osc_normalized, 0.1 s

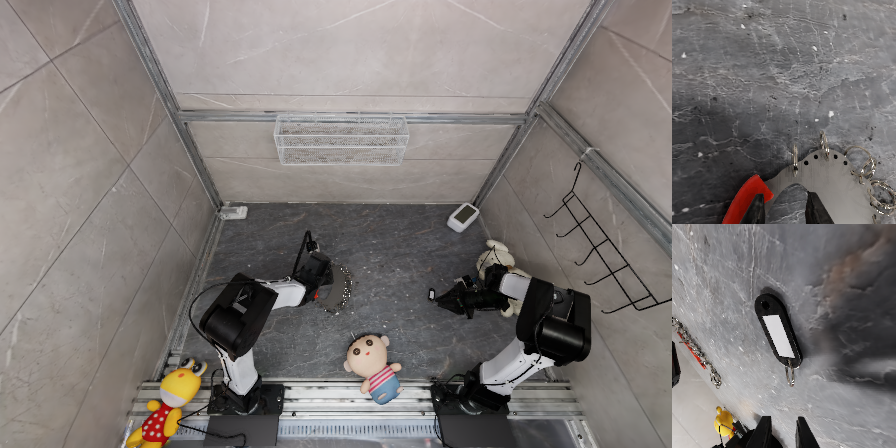R 273 -287 43, 21 69 -69, -55 -51 -67, 14. L 390 110 43, 68 -18 -71, 3 -96 27, 24. Camera -96 75 905, 63 -1 -78, 0 -100 1

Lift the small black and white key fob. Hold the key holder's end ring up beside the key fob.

[0.004, 0.010, -0.010, 0.000, 0.000, 0.000, 0.70, 0.013, -0.004, -0.012, 0.000, 0.000, 0.000, 0.49]
